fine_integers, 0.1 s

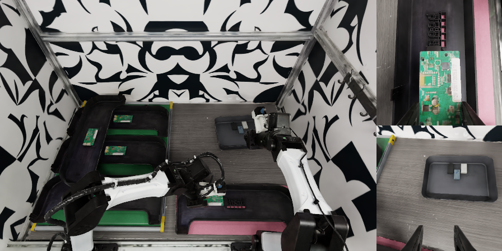R 374 -298 216, 65 17 -74, 16 -98 -9, 37. L 176 -115 85, 0 -49 -87, -100 1 -1, 47. Camera -104 -43 911, 61 -1 -79, -1 -100 1
37436,-29789,21636,-27996,-1771,-10602,3693,17644,-11455,8484,19280,-19412,5124,4652

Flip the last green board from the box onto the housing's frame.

37433,-29789,21640,-27996,-1771,-10603,3562,17799,-15165,7345,19223,-19338,5245,3938
